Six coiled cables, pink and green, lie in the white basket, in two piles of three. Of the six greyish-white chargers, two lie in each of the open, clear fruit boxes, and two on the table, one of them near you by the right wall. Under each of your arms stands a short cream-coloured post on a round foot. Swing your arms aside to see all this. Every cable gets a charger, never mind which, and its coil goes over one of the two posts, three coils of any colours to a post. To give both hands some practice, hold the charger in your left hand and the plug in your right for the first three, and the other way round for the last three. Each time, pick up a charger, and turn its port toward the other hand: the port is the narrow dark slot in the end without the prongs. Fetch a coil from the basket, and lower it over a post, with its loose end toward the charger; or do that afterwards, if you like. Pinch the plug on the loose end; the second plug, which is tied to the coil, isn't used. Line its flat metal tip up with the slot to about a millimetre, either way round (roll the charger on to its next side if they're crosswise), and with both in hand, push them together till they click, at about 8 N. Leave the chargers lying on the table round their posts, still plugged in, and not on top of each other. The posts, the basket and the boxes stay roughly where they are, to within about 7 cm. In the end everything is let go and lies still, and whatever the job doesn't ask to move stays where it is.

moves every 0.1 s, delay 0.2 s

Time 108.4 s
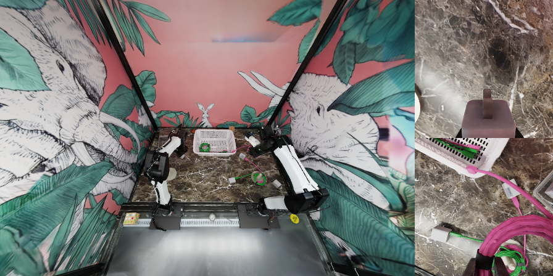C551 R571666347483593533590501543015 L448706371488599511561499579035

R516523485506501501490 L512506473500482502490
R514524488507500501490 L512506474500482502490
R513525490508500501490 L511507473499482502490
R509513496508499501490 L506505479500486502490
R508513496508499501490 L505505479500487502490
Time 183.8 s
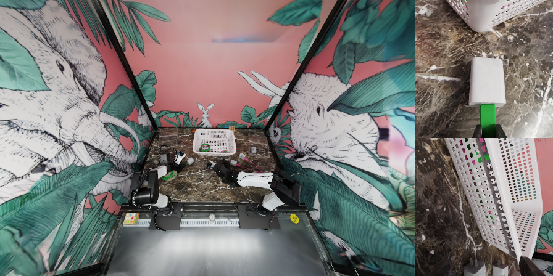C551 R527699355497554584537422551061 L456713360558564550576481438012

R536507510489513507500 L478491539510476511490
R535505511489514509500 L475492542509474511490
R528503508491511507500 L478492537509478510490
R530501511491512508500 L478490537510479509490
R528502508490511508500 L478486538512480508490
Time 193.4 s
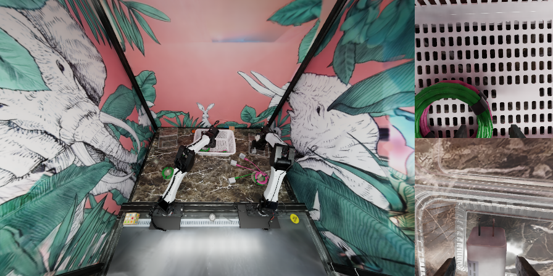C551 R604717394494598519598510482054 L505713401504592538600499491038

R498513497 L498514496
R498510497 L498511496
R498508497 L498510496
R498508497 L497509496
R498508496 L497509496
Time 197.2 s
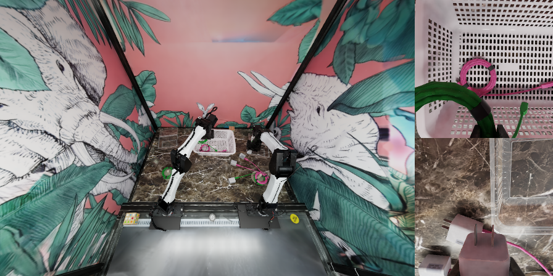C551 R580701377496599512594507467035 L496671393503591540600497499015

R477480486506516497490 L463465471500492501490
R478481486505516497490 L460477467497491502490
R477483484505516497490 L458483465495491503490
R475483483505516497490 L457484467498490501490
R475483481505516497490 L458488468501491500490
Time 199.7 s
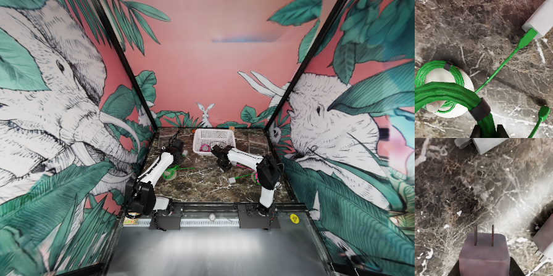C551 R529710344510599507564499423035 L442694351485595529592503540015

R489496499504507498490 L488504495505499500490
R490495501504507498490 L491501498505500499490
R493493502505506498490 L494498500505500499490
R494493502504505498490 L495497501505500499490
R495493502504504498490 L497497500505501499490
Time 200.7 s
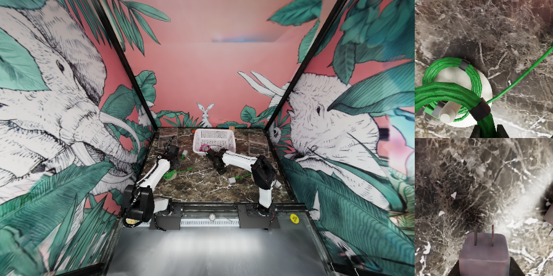C551 R523712341511599506556499417035 L435703347482594529589503545015

R499491505504502498490 L500491502505501499490
R500491506504502498490 L501491502504501499490
R500491505504501498490 L501491502504501499490
R500491505504501498490 L501492502504501499490
R501492504503501498490 L500493502503501499490
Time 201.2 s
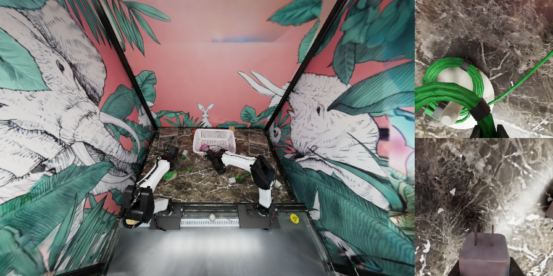C551 R522712341511599507555500416035 L435703346482594530589502545015

R503495502502501497490 L500495501
R504497500
R503499499
hold
hold
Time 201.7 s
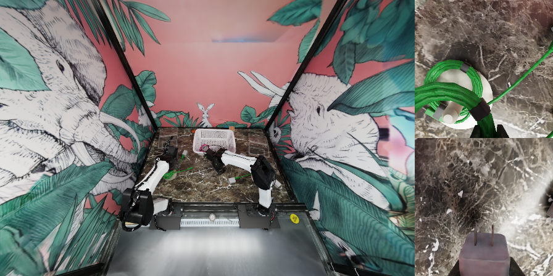C551 R522710342514599509554500416035 L435701347483593532590501544015

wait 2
R499505500 L500502501
R499510500 L501506501
R499520500 L501516501
R499527500 L501525501
R500525499 L500524500
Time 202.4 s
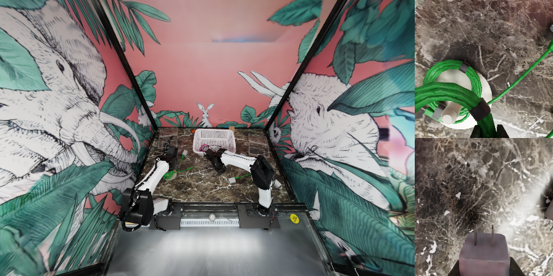C551 R522713342514599509554500416035 L435703347484593533590500544015

R500519500 L501523503
R498513501 L501520505
R499511500 L501521504
R500511499 L500520502
R501511498 L500517502
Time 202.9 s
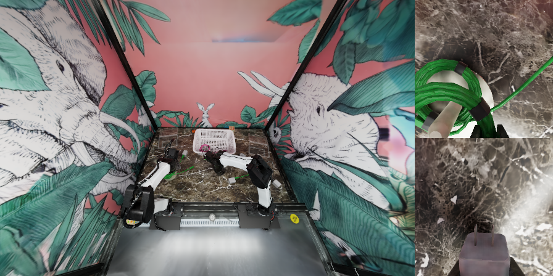C551 R522718342514599509554500416035 L435710347484593532590500544015

R502510498 L500514502
R502508498 L500513501
R502507498 L500514500
R502506498 L500515500
R502506498 L500514499
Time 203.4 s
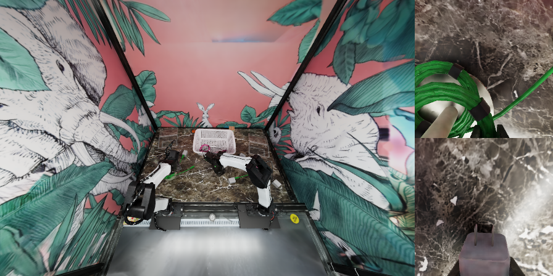C551 R522719342514599509554500416035 L435714347484593534590500544015

R502506498 L500511499
R502505498 L500508499
R501503499 L500508499
L500508498
L500507497
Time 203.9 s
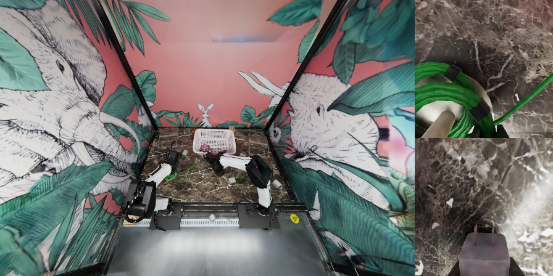C551 R522720341514599509554500416035 L435716348484593534590500544015

L500503498
hold
hold
hold
R500499500499500501532 L500500500500500500514
R500499500499500501532 L500500500500500500512
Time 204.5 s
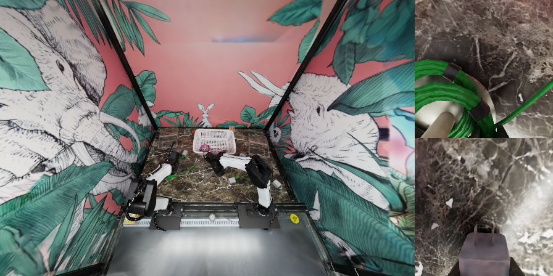C551 R522721342514599509554500416035 L435717347484593533590500544015

R500499500499500501523 L500499500500500500510
hold
R499487499 L500494499
R499474499 L500488499
R499462500 L500475500500501500500
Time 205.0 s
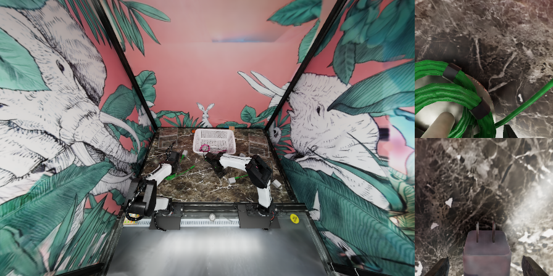C551 R522720341514599508554499416065 L435717347484593532590500544026

R498452501 L502462502502502500500
R500459501498477499500 L506462504504507499512
R502471499495454497500 L510471502505512499512
R503484498492436494500 L516488499504519499507
R502489499491426493500 L521498500505524499500
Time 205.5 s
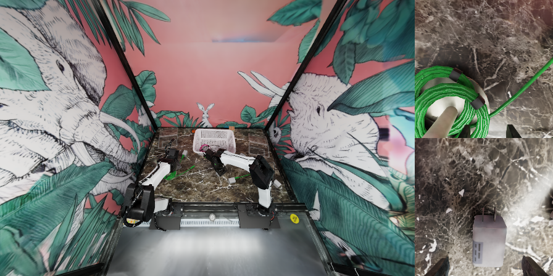C551 R522711342514599508566497425065 L436707349485592537591498541038

R501489500491422493500 L524503502507527499500
R500489501490419494500 L525504506509528498500
R499489502490418494500 L526501511511528497500
R499489502490417494500 L527499514513529497500
R498489503491417495500 L528498514513529497500
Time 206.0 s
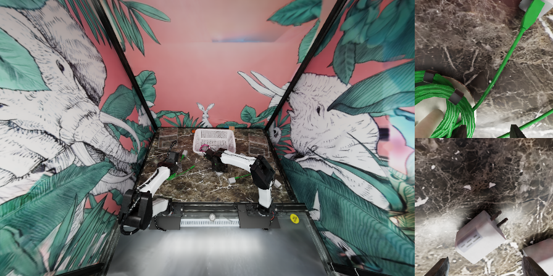C551 R523711341515599507598484507065 L442710348498590543599496514038

R498489503491417495500 L529497513514530497500
R497489504491417495500 L530496514514530496500
R497489503491417495500 L530496514514530496500
R497490503491417495500 L530496514514530496500
R497489504491417495500 L530499513514530496500
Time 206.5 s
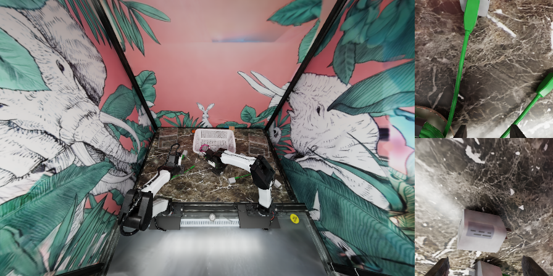C551 R523710341515599507537488592065 L451713350518584551597493477038

R497489504491417495500 L530500511514530496500
R497490503490417495500 L530499511514530496500
R499503505492442502500 L529497512514530496500
R500515506493468508500 L528496512515530496500
R500515505496486509500 L522495509512522496500
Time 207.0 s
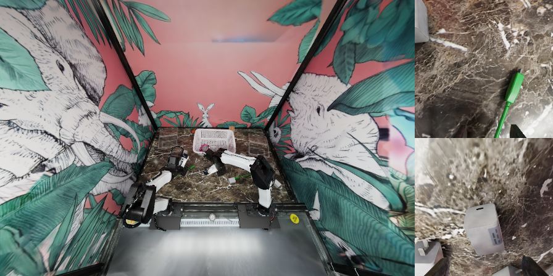C551 R523711341515599507454500589065 L460716352536579550585494449038

R497516506496496511500 L519495508511519496500
R491515506497499513500 L517497507510517496500
R491516505497502514500 L516500506509516496500
R493513504497502511500 L513498504507513496500
R492506504498501509500 L511500504507510496500
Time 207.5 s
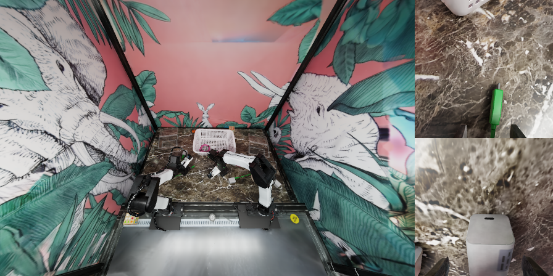C551 R526720342508600502447503585065 L465718354548574546572497431038

R490500503499500507500 L509502503506508496500
R492500501499500505500 L508505503504507497500
R494500500499500504500 L507504502504506497500
R495500499499500503500 L506500504505505497500
R496500499499500503500 L506500503504504497500
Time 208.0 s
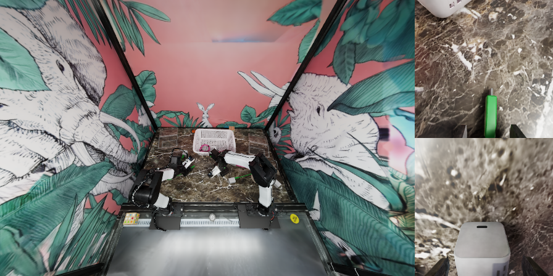C551 R525721343502600502448500585065 L467722354552573545566498425038

R497500499 L505502502503503497500
L505503502503503497500
L505501501503503497500
L505498501503503497500
L504497500502502497500
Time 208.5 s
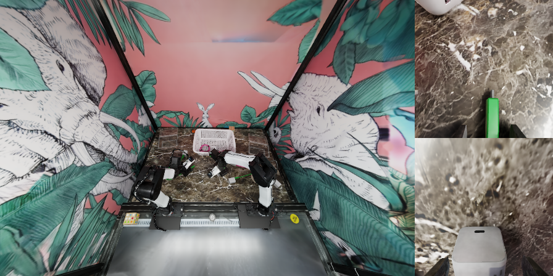C551 R524721343500600501447499585065 L467723355553572545565500424038

L504497499501502497500
L504497499501502497500
L503498500501502497500
L502498500
hold
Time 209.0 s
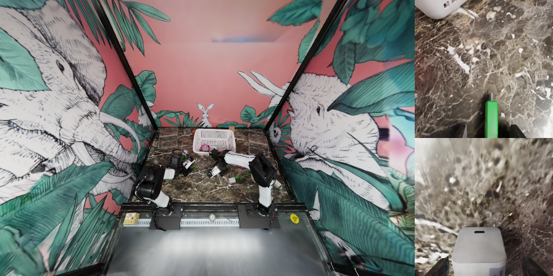C551 R524721343500600501447500585065 L468723355555570546564499424038

hold
hold
hold
hold
L502500501499501501500
